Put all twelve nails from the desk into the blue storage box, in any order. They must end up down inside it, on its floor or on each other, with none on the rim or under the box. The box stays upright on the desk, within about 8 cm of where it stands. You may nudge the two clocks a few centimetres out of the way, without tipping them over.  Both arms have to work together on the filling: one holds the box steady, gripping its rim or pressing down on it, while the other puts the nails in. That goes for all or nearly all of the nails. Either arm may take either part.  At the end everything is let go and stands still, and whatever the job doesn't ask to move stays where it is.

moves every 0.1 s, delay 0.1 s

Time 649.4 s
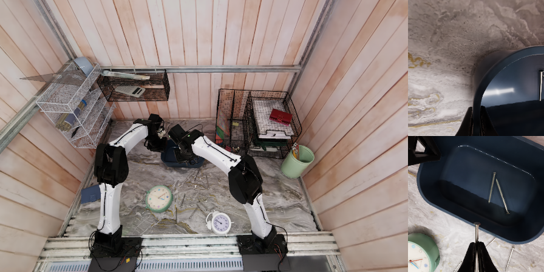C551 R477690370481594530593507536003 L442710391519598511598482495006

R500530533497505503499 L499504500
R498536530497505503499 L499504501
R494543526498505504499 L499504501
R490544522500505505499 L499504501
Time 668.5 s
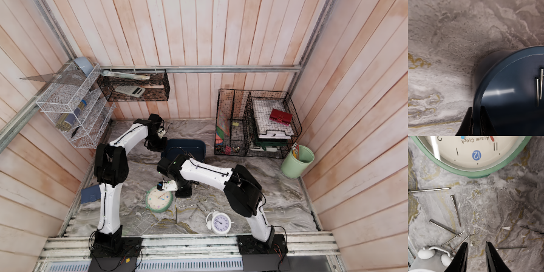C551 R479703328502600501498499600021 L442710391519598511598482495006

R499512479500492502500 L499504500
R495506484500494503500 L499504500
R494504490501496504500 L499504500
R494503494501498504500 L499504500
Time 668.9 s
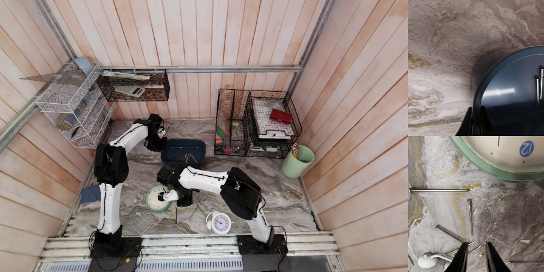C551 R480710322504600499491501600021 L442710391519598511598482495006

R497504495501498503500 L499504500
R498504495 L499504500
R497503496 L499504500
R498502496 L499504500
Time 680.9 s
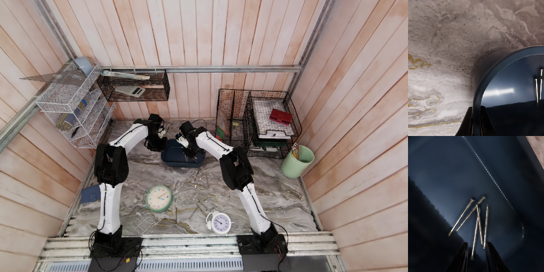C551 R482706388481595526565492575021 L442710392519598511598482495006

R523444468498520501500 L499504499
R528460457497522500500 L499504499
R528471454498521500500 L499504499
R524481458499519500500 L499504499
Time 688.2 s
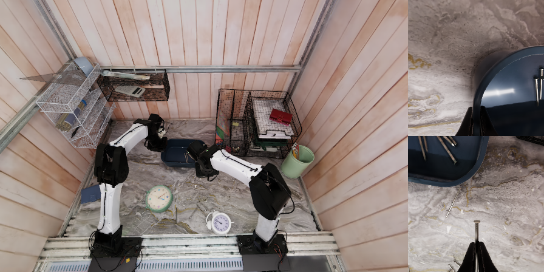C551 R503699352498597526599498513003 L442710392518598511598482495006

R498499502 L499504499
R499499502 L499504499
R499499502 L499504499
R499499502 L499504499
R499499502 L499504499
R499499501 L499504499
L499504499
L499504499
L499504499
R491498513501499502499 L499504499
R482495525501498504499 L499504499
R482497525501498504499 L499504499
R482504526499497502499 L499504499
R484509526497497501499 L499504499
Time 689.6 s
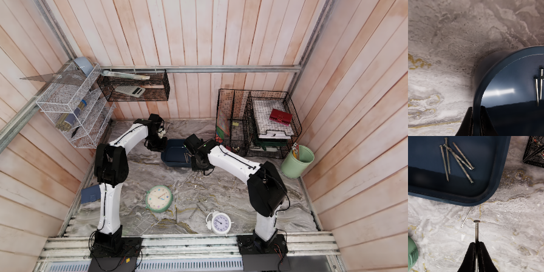C551 R497694359492595531599504515003 L442710392518598511598482495006

R481507531498496501499 L499504499
R480507533498496502499 L499504499
R480509532498496502499 L499504499
R480511531497496502499 L499504499
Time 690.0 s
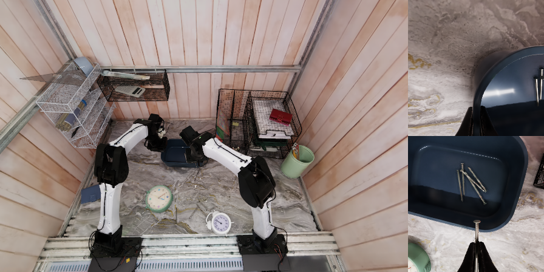C551 R489692370486593533598509517003 L442710392518598511598482495006

R481520530497495501499 L499504499
R482529529497495501499 L499504499
R484534526497495501499 L499504499
R487544522497496502499 L499504499
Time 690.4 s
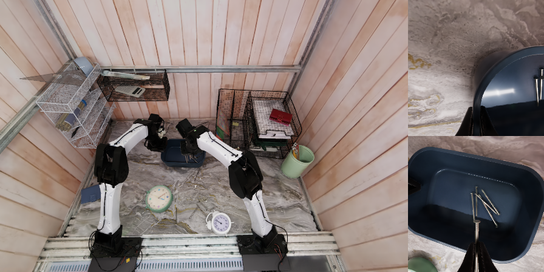C551 R481693381481592534597513520003 L442710392518598511598482495006

R488546519499496502499 L499504499
R490546517500496503499 L499504499
R493541513500497502499 L499504499
R497542509 L499504499
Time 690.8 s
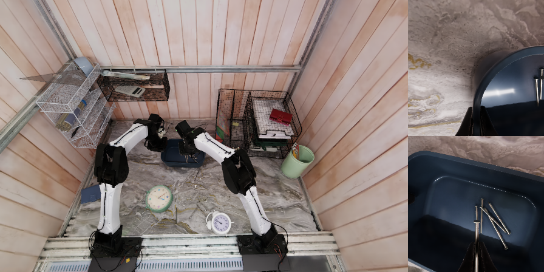C551 R477702386477591534596516523003 L442710392518598511598482495006

R499540507 L499504499
R500539505497499499499 L499504499
R502538503497499498499 L499504499
R503536502497499498499 L499504499
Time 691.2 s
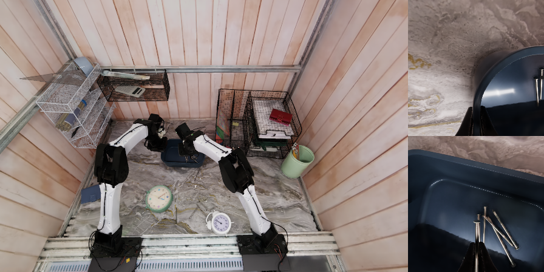C551 R475707388475590534596517524003 L442710392518598511598482495006

R504533501497499498499 L499504499
R504533501497499497499 L499504499
R505534501497499497499 L499504499
R505535500496499497499 L499504499
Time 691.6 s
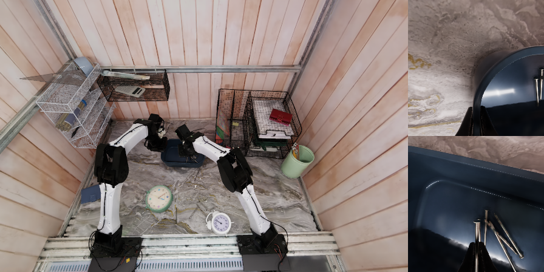C551 R474710389474590535595518524003 L442710392518598511598482495006

R506532500496499497499 L499504499
R506529499496499497499 L499504499
R507526499497499497499 L499504499
R506523499497499498499 L499504499
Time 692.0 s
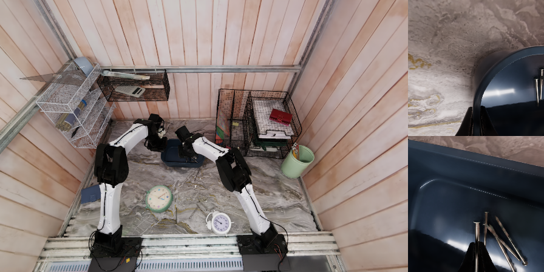C551 R474713390475590534596518524003 L442710392518598511598482495006

R507524498497499498499 L499504499
R507524498496499497499 L499504499
R507522498496500497499 L499504499
R504515498498500498499 L499504499
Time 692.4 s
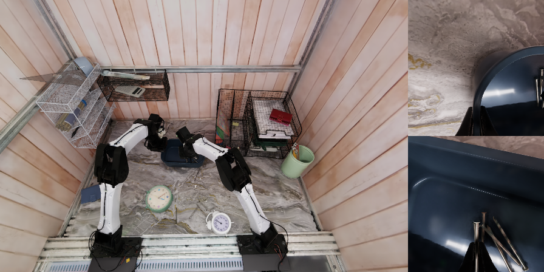C551 R475716390476591533596517524003 L442710392518598511598482495006

R501505498 L499504499
R501504498 L499504499
R501504498 L499504499
R502503497 L499504499
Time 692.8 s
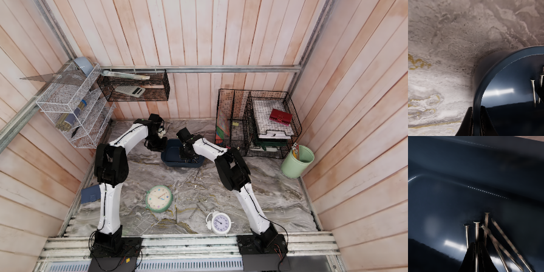C551 R475718390475591532596517524003 L442710392518598511598482495006

R501503497 L499504499
R501503497 L499504499
R502502497499500499519 L499504499
R502500498499500499519 L499504499
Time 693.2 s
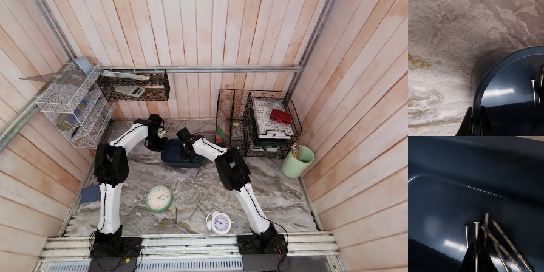C551 R475718390475591532596517524005 L442710392518598512598482495006

R504480495499500499514 L499504499
R509462491 L499504499
R511441484498501497500 L499504499
R511419480498501498500 L499504499
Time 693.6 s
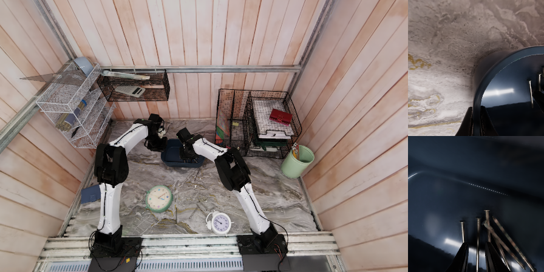C551 R476717388477593530596517524020 L442710392518598512598482495006

R506422488 L499504499
R503425474500503500500 L499504499
R502438455496503497500 L499504499
R499457443493504495500 L499504499
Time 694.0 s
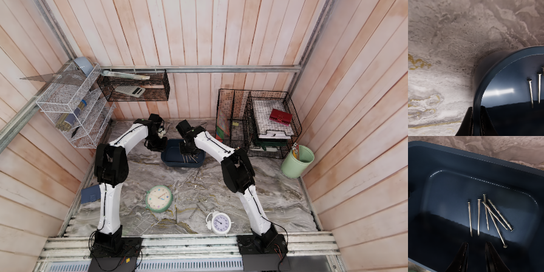C551 R478701383478594527596516523020 L442710392518598512598482495006

R496467442494504495500 L499504499
R498474447496505496500 L499504499
R503479462497506497500 L499504499
R504483465498506497500 L499504499
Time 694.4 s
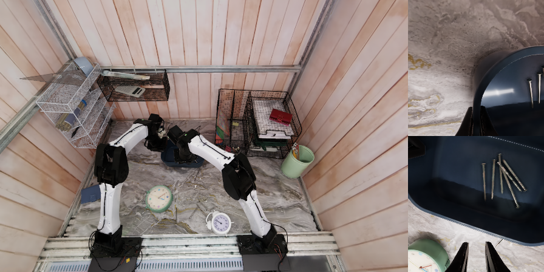C551 R475696366484597519597512522020 L442710392518598512598482495006

R501483464498506498500 L499504499
R500484456498506497500 L499504499
R498480464499505499500 L499504499
R498480464499505499505 L499504499
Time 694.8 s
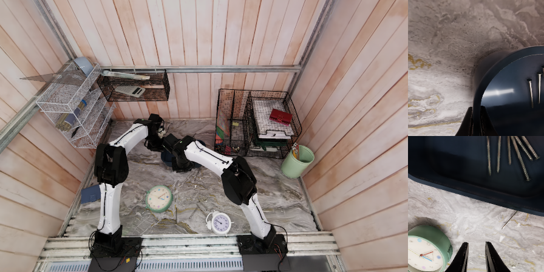C551 R474698355488598514598509519020 L442710392518598512598482495006

R500482464499506498505 L499504499
R500485457498506497500 L499504499
R500484464498505498500 L499504499
R500483464498505498500 L499504499
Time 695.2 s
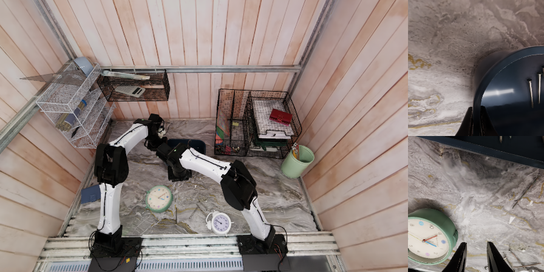C551 R471699343492599510598506517024 L442710392518598512598482495006

R501484464498506498500 L499504499
R501485457497506497500 L499504499
R501484463498504498500 L499504499
R501486463497505498500 L499504499
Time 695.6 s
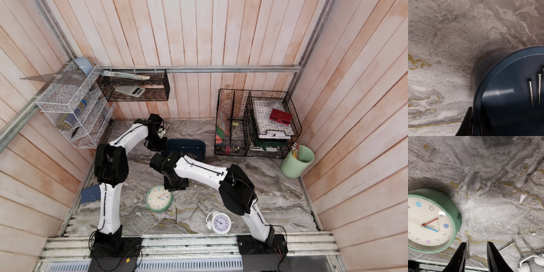C551 R469700332496600506599503515024 L442710392518598512598482495006

R502489462497506498500 L499504499
R501492456496506497500 L499504499
R501490462496504498500 L499504499
R501499469497504499500 L499504499
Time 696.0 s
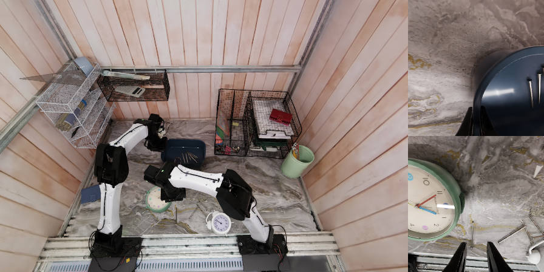C551 R468702320500600503599500514024 L442710392518598512598482495006

R503507476498505500500 L499504499
R502513478499505500500 L499504499
R496509479500503502500 L499504499
R492499486501503504500 L499504499
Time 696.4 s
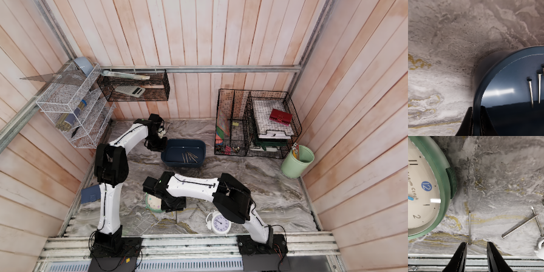C551 R470709312504600499599496511024 L442710392518598512598482495006

R494500493502503504500 L499504499
R497502497501503503500 L499504499
R499503498 L499504499
R498501498 L499504499
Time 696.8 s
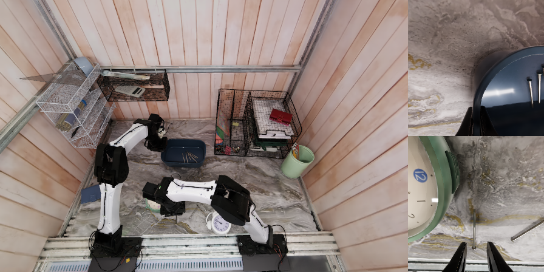C551 R468713310502600499599498510024 L442710392518598512598482495006

R498501498 L499504499
R499502498 L499504499
R500503497 L499504499
R500503497 L499504499
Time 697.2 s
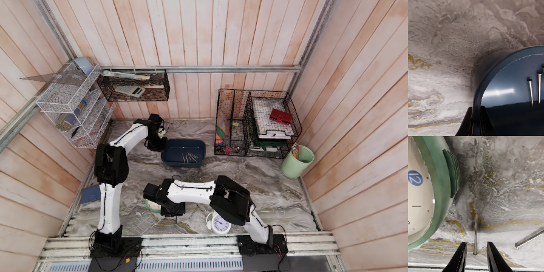C551 R468715310501600500599499510024 L442710392518598512598482495006

R500503497 L499504499
R500501497 L499504499
R500499497 L499504499
R501498497 L499504499
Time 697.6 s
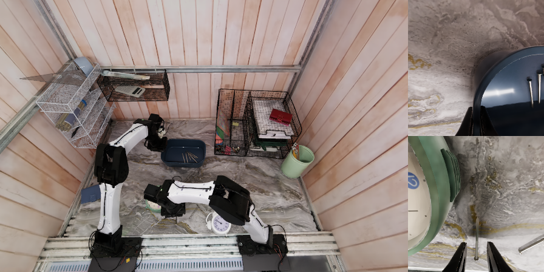C551 R468716310500600500599500510024 L442710392518598512598482495006

R502497497 L499504498
R502497497 L499504499
R502497497 L499504499
R502497497 L499504499
R502497497 L499504499
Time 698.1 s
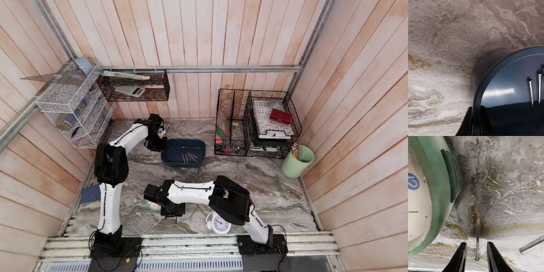C551 R467717310500600500600500509024 L442710392518598512598482495006

R502497498 L499504499
R501497499 L499504499
R500497500 L499504499
R499497501 L499504499
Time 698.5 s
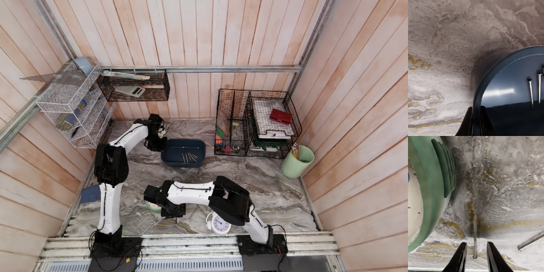C551 R468717309502600500600499509024 L442710392518598512598482495006

R498497501 L499504499
R497498501 L499504499
R497498501 L499504499
R498498501 L499504498
L499504499
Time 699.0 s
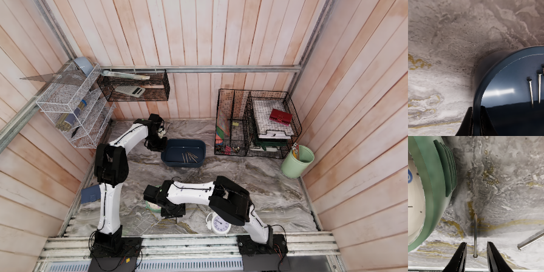C551 R468716309501600500600499509024 L442710392518598512598482495006

L499504499
L499504499
R499506500501497500500 L499504499
R498513499501495500500 L499504499
R498518500501496500500 L499504499
R500524500501497499500 L499504499
R503527500501498498500 L499504499
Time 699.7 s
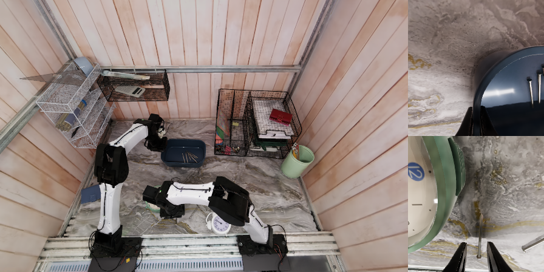C551 R467717309499600500599501511024 L442710392518598512598482495006

R504527500 L499504499
R503525501 L499504499
R504530501 L499504499
R505517500 L499504499
R505504500 L499504498
R505505500500498498477 L499504499
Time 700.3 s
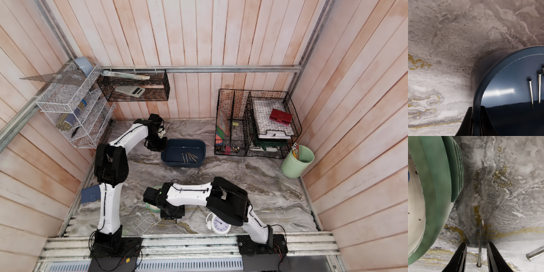C551 R467719309500600500599500511024 L442710392518598512598482495006

R503505501500498499477 L499504499
R503505501500498499491 L499504499
R503505501 L499504499
R503505501 L499504499
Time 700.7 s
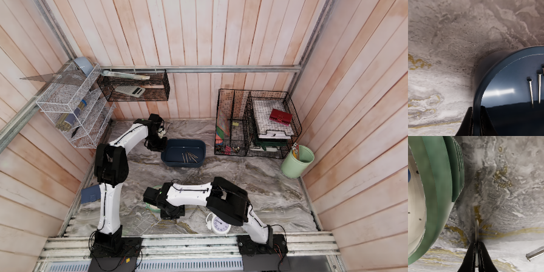C551 R467719309500600500599500512003 L442710392518598512598482495006

R503505501 L499504498
R503496501 L499504499
R503487501 L499504499
R503475504 L499504498
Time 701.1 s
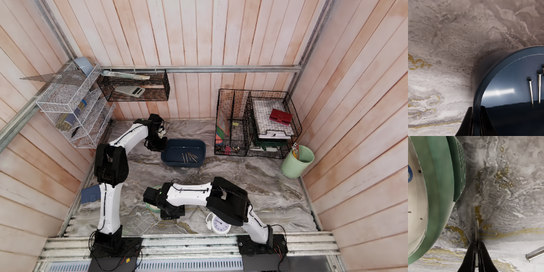C551 R467719309500600500599500513003 L442710392518598512598482495006

R502463508 L499504499
R501456517 L499504499
R503454522 L499504499
R507465518 L499504498
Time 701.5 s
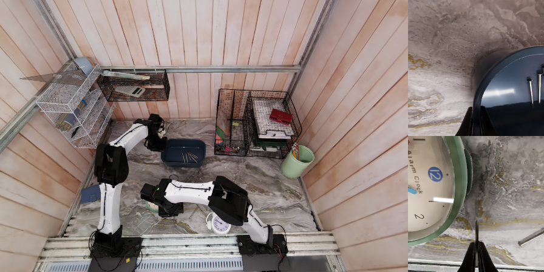C551 R466712311501600500599499514003 L442710392518598512598482495006

R508476510 L499504499
R508485502 L499504498
R504487499 L499504498
R502487500 L499504499
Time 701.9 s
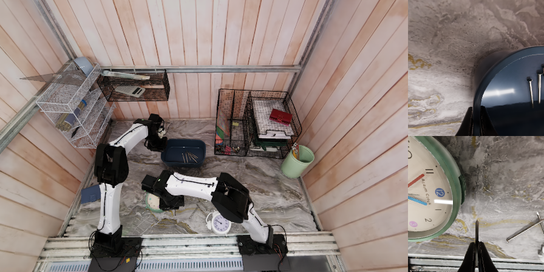C551 R467708315503600499599498513003 L442710392518598512598482495006

R500487501 L499504498
R498489502 L499504499
R498494502 L499504499
L499504498
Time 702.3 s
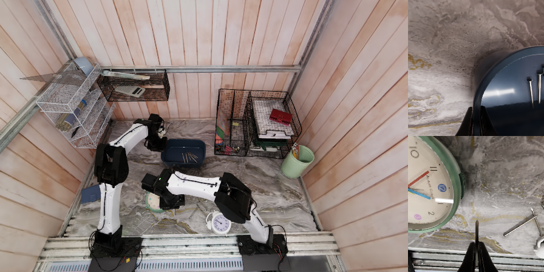C551 R468705315501600500599499513003 L442710392518598512598482495006

R501502501 L499504499
R501502500 L499504499
R500502500 L499504498
R500502500 L499504498
R500502500 L499504499
R500502500 L499504499
R500502500 L499504498
R500502500 L499504498
R500502500 L499504499
R500502500 L499504499
R500502500 L499504498
R500502500 L499504498
L499504499
L499504498
L499504499
R501502500 L499504498
R504499515502496500499 L499504498
R508497529504491501499 L499504498
R509495533504489502499 L499504499
